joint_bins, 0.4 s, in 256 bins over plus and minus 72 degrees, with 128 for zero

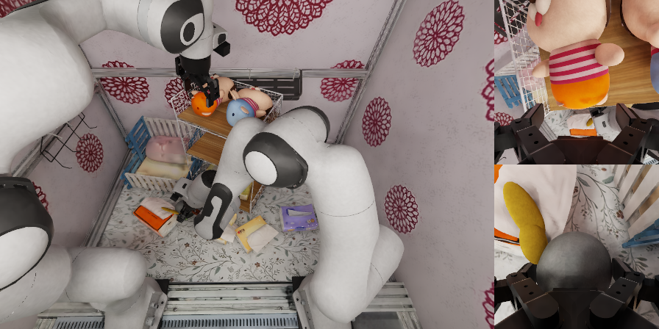R joints 37 33 15 -135 -11 195 -56, 328 201 39, 17 47 -87, 94 -33 0, 85. L joints -1 -17 -26 -107 4 99 -32, 447 84 506, 20 13 -97, -61 -76 -23, 85. Camera -140 -48 878, 65 -2 -76, -2 -100 1

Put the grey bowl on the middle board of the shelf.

128 128 128 128 128 128 128 255 128 129 128 133 128 125 128 255
